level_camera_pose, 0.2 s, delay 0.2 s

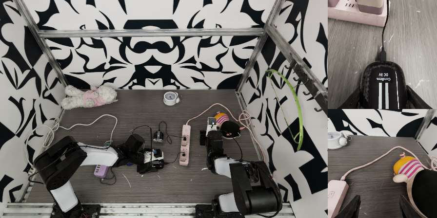R 234 792 498, 11 40 91, 99 -10 -8, 58. L -42 876 349, 71 71 4, 6 0 -100, 57. Camera 891, 0 78 63, 100 0 0
R559698375511540591599490492058 L490719337571571504506500400057

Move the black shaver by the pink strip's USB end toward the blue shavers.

R551682368489542590598491516030 L490719337571571504506500400016
